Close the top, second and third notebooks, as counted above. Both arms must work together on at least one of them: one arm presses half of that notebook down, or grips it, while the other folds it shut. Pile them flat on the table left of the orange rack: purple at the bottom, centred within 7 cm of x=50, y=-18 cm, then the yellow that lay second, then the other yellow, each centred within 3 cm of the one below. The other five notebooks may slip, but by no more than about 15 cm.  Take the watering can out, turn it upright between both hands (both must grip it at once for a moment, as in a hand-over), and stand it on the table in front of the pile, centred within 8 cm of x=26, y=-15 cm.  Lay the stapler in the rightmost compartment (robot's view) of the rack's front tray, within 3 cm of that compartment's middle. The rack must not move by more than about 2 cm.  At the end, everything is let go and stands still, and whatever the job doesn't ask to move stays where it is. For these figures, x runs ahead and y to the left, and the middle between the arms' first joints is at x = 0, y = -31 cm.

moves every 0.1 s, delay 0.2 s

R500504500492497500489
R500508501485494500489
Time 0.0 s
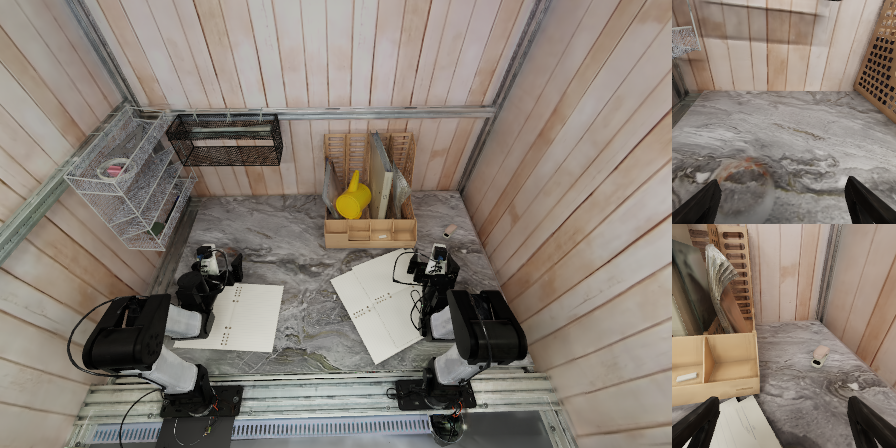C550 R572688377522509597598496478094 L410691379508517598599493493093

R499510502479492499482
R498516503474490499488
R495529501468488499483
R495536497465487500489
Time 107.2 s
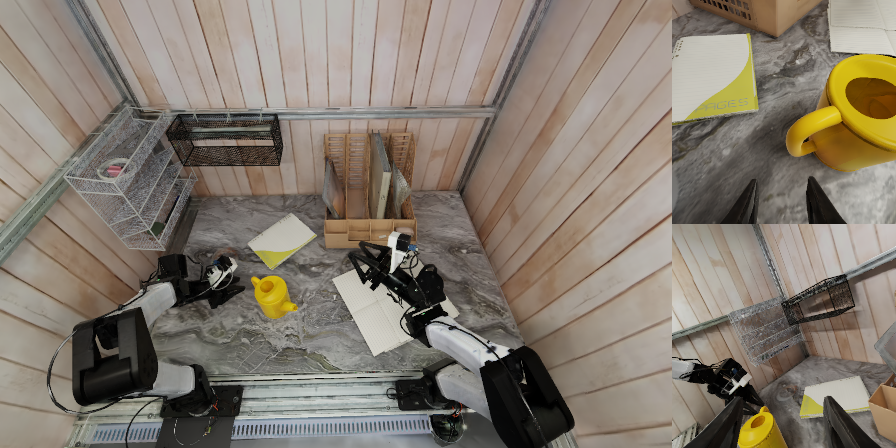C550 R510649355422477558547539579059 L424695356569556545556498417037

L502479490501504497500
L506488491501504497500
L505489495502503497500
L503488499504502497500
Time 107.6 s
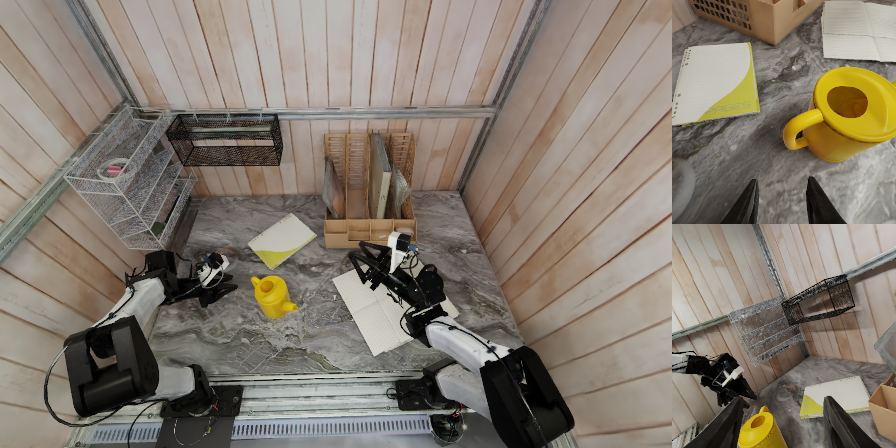C550 R510649355422477558547539579059 L422690353570557543554497416037

L503487501505502498500
L502488502504501498500
L501491502504501499500
L501496501
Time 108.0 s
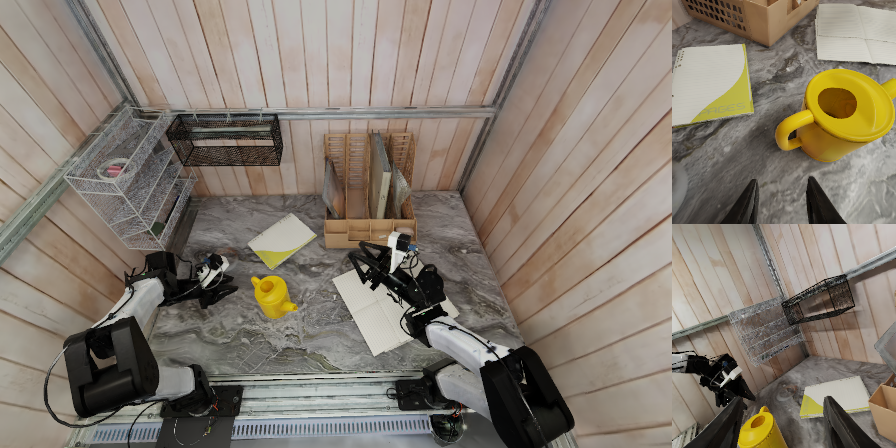C550 R510649355422477558547539579059 L423689353572555543553497415037

hold
hold
hold
hold
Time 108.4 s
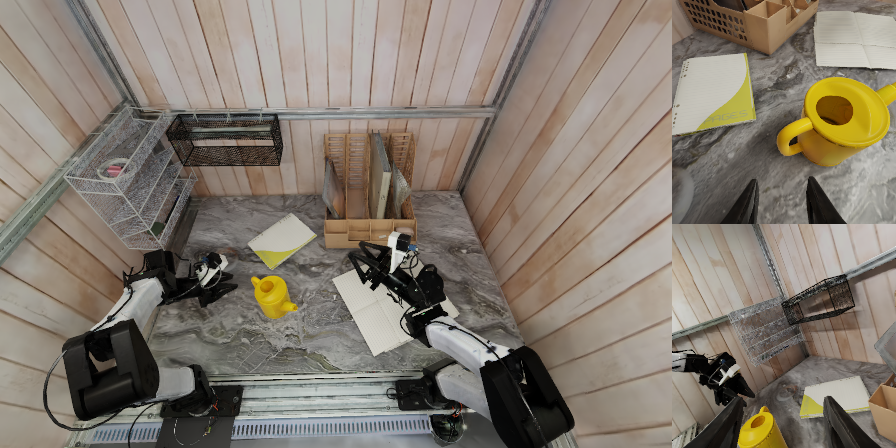C550 R510649355422477558547539579059 L423687353573553544552499415037

hold
hold
hold
hold
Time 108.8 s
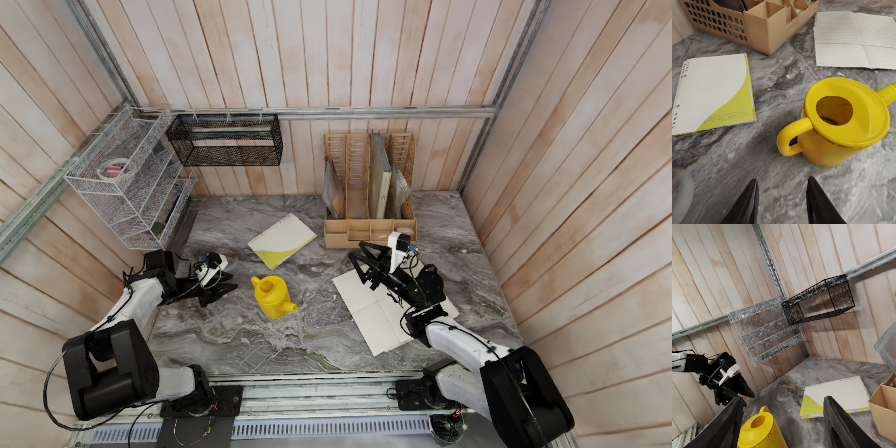C550 R510649355422477558547539579059 L423687353573553544552499415037

hold
hold
hold
hold
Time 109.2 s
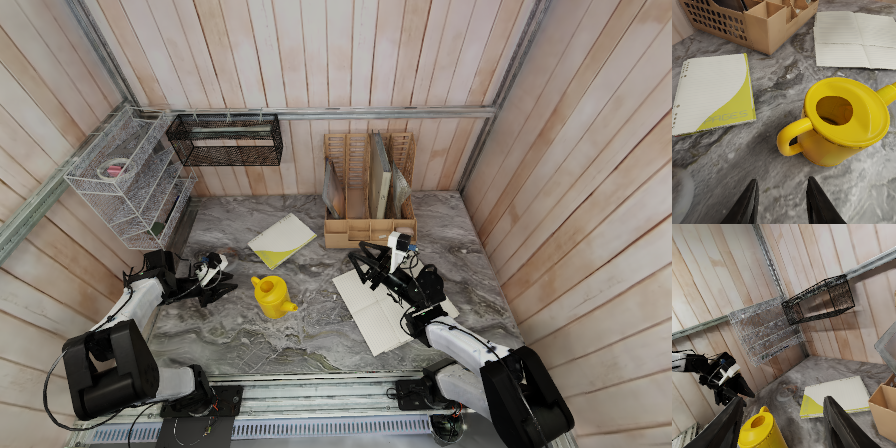C550 R510649355422477558547539579059 L423687353573553544552499415037

hold
hold
hold
hold
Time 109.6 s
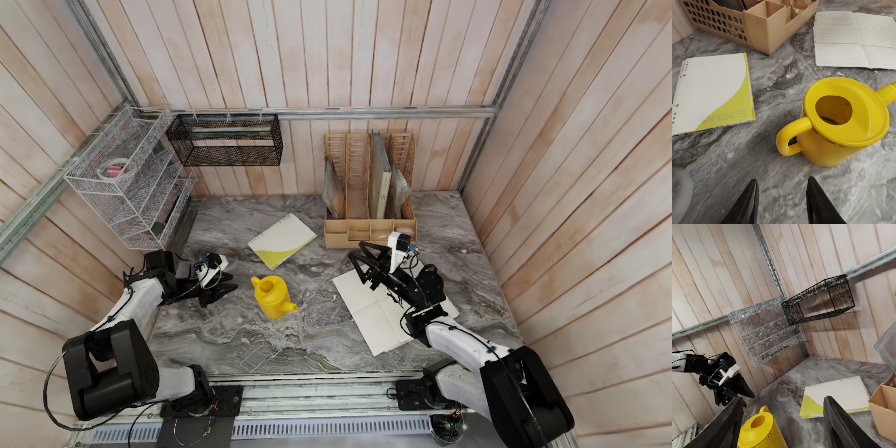C550 R510649355422477558547539579059 L423687353573553543552498415037

done
